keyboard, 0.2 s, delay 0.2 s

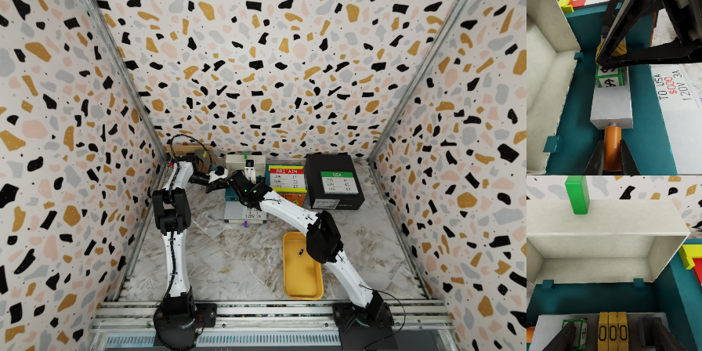R -40 752 578, 3 55 83, 100 0 -4, 68. L -145 792 584, 88 47 6, 0 13 -99, 13. Camera 905, 1 78 63, 100 -2 0

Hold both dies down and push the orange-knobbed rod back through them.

R> x1 L> a1 s1 k1 x2
